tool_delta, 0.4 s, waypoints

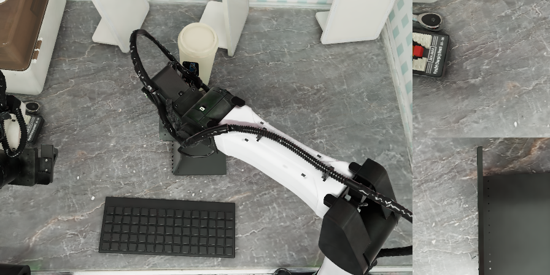R -1 723 324, -13 92 38, 99 13 2, 3. L -288 695 245, 4 83 55, 100 -1 -7, 91. Camera 851, 6 92 38, 100 -7 0

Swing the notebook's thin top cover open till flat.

R503503495499502500497 L500500500500500500501
